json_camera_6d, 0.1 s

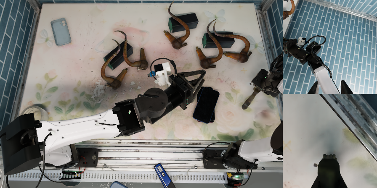R 498 -39 852, 25 2 97, 76 61 -21, 22. L 168 -47 579, 81 -54 20, -15 -54 -83, 33. Camera 843, -1 -34 -94
{"right": {"position": [0.498, -0.039, 0.852], "rotation": [0.599, -0.789, -0.136, 0.762, 0.614, -0.207], "gripper": 0.022}, "left": {"position": [0.168, -0.047, 0.579], "rotation": [-0.560, -0.646, 0.520, -0.153, -0.536, -0.830], "gripper": 0.033}}

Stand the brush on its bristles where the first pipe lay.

{"right": {"position": [0.507, -0.035, 0.865], "rotation": [0.590, -0.793, -0.151, 0.760, 0.609, -0.226], "gripper": 0.000}, "left": {"position": [0.168, -0.047, 0.579], "rotation": [-0.560, -0.646, 0.520, -0.153, -0.536, -0.830], "gripper": 0.034}}
